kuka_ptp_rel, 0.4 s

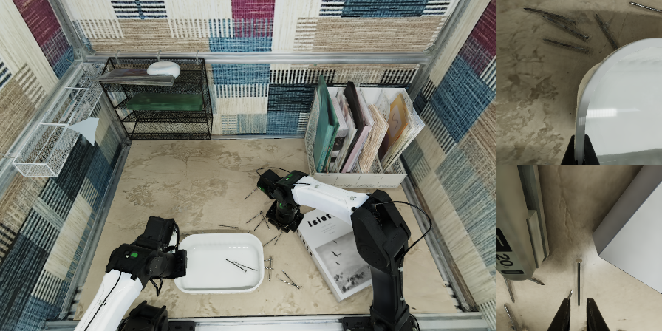R joints 40 116 87 -61 0 74, 292 -60 44, -1 0 -100, -55 -83 1, 16. L joints -14 45 37 -63 4 -16, 158 251 101, 28 -15 -95, -1 -99 15, 4. Camera -112 62 886, 62 -2 -78, -2 -100 0

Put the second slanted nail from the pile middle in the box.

R: PTP_REL {A1 0.07, A2 1.72, A3 -3.10, A4 4.77, A5 0.01, A6 0.06}
R: GRIP(17.2)
L: GRIP(0.0)
